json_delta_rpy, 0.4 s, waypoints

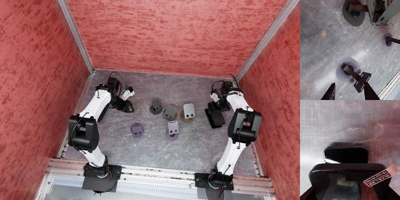R 419 -353 49, 10 2 -99, 25 -97 0, 72. L 327 190 137, 7 -53 -85, -42 -79 45, 40. Camera -119 45 961, 54 3 -84, 8 -100 1

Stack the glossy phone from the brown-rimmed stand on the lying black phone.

{"right": {"position": {"x": -2.8, "y": -0.9, "z": -15.6}, "rotation": {"roll": -0.3, "pitch": 0.9, "yaw": 1.2}, "grip": 0.61}, "left": {"position": {"x": -0.7, "y": 0.2, "z": 0.0}, "rotation": {"roll": 0.2, "pitch": -0.4, "yaw": 0.1}}}
